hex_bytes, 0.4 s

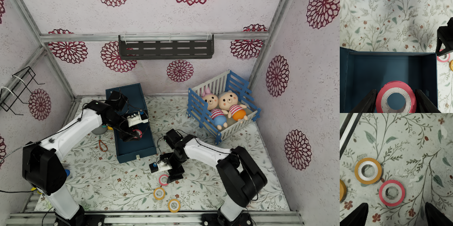R -30 822 333, -45 88 -17, -39 -2 92, 81. L -162 706 474, 47 87 14, 28 0 -96, 54. Camera 884, -1 76 64, 100 1 0

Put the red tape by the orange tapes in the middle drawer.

7FF80B7F87D880B8052258038018027FD80280B8BA
